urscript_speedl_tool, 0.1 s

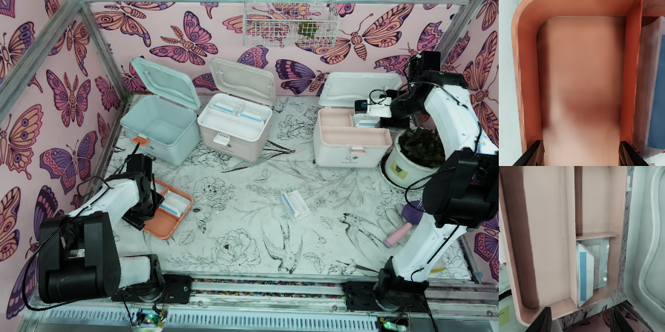R 371 632 598, -16 87 47, 5 -47 88, 49. L -318 809 377, -23 96 16, 48 -3 88, 59. Camera 842, -1 83 56, 100 1 0

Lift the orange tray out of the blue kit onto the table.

speedl(in_tool([0.003, 0.008, 0.003, -0.02, 0.03, -0.02]), a=5) # right
rq_move(125) # right
speedl(in_tool([0.000, 0.000, 0.000, 0.00, 0.00, 0.00]), a=5) # left
rq_move(81) # left
